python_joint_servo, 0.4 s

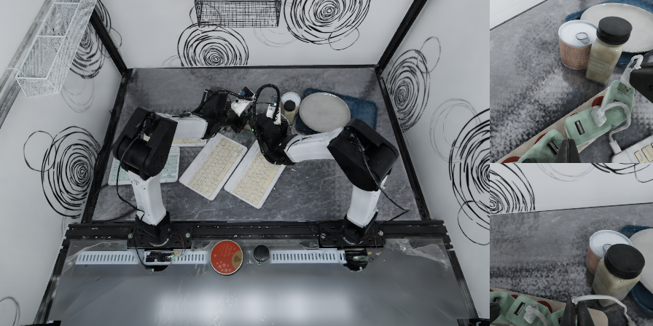R joints 45 107 54 21 50 28, 396 -68 114, 93 -13 -35, -14 -99 -1, 5. L joints -31 110 62 17 26 14, 416 14 91, 49 -70 -53, -82 -58 1, 0. Camera -168 28 854, 45 0 -89, -1 -100 -1
right.servo_j([0.789, 1.868, 0.943, 0.367, 0.868, 0.486])
right.gripper.move(0.005)
left.servo_j([-0.537, 1.924, 1.075, 0.291, 0.452, 0.253])
left.gripper.move(0.000)

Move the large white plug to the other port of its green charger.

right.servo_j([0.799, 1.866, 0.903, 0.457, 0.810, 0.419])
right.gripper.move(0.000)
left.servo_j([-0.541, 1.925, 1.074, 0.268, 0.433, 0.255])
